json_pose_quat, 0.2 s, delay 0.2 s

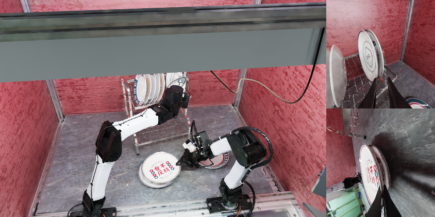R 221 -106 56, 18 77 -61, 2 -62 -78, 6. L 399 -138 376, 92 -37 -13, -39 -92 -10, 22. Camera -629 64 1076, 79 -8 -61, -11 -99 0
{"right": {"position": [0.221, -0.106, 0.056], "rotation": [0.435, -0.896, 0.031, -0.083], "gripper": 0.006}, "left": {"position": [0.399, -0.138, 0.376], "rotation": [0.095, 0.731, -0.181, 0.651], "gripper": 0.022}}

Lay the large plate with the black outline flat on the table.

{"right": {"position": [0.217, -0.095, 0.054], "rotation": [0.460, -0.884, 0.013, -0.075], "gripper": 0.000}, "left": {"position": [0.402, -0.135, 0.390], "rotation": [0.104, 0.723, -0.171, 0.661], "gripper": 0.023}}
